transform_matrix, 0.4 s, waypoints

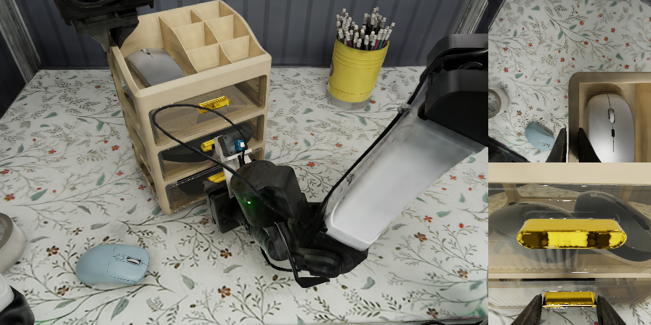R 262 46 63, 84 44 -32, 46 -89 1, 50. L 318 191 286, 38 21 -90, 49 -87 1, 9. Camera -133 30 497, 71 -3 -70, -4 -100 1
right matrix: 0.277 0.462 0.843 0.262 0.153 -0.887 0.436 0.046 0.948 0.008 -0.317 0.063; gripper: 0.050
left matrix: 0.783 0.493 0.379 0.318 0.447 -0.870 0.207 0.191 0.432 0.007 -0.902 0.286; gripper: 0.009

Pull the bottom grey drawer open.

right matrix: 0.289 0.428 0.857 0.228 0.136 -0.904 0.406 0.019 0.948 -0.001 -0.319 0.063; gripper: 0.045
left matrix: 0.784 0.491 0.380 0.318 0.445 -0.871 0.207 0.191 0.432 0.007 -0.902 0.286; gripper: 0.003
